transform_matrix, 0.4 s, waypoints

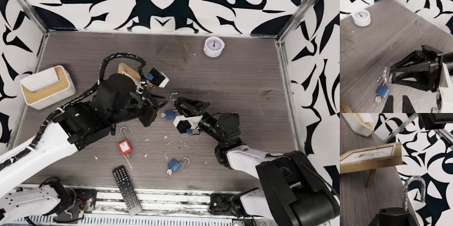R 326 -85 152, 62 78 -8, 53 -34 77, 31. L 295 -25 240, 46 -68 -57, -77 -63 14, 13. Camera 66 -47 777, 34 0 -94, 3 -100 1
right matrix: -0.580 0.534 0.615 0.326 0.521 -0.338 0.784 -0.085 0.627 0.775 -0.082 0.152; gripper: 0.031
left matrix: 0.455 -0.766 0.455 0.295 -0.375 -0.628 -0.682 -0.025 0.808 0.139 -0.573 0.240; gripper: 0.013

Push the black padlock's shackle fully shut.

right matrix: -0.654 0.446 0.611 0.330 0.488 -0.368 0.791 -0.082 0.577 0.816 0.023 0.182; gripper: 0.000
left matrix: 0.447 -0.761 0.470 0.297 -0.368 -0.635 -0.679 -0.026 0.815 0.131 -0.564 0.242; gripper: 0.012
